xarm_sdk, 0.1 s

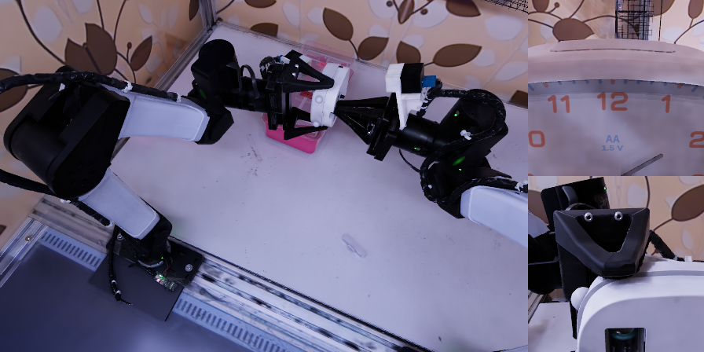R 288 37 278, 1 100 4, 100 -1 -4, 6. L 288 73 271, 14 -99 7, 1 7 100, 92. Camera -111 2 701, 47 21 -86, 40 -91 -1
right.set_servo_cartesian([287.9, 36.8, 278.3, -44.4, -86.4, -46.0])
right.set_gripper_position(55)
left.set_servo_cartesian([288.2, 72.8, 271.4, 86.2, 1.0, 7.9])
left.set_gripper_position(841)

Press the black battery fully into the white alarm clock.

right.set_servo_cartesian([291.5, 44.5, 280.5, -32.0, -86.6, -58.9])
right.set_gripper_position(57)
left.set_servo_cartesian([288.0, 73.6, 270.7, 86.2, 0.9, 7.7])
left.set_gripper_position(468)
